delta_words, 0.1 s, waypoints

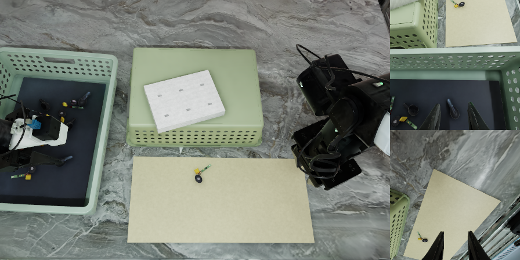R 234 595 213, -1 100 -1, 44 0 -90, 30. L -219 627 252, 68 73 5, -1 8 -100, 33. Camera 712, 5 90 44, 100 -6 0

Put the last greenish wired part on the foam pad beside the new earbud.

R down 1 tipaway 0 close 1 L right 35 up 31 near 6 tipaway 5 cw 15 tipleft 10 open 1
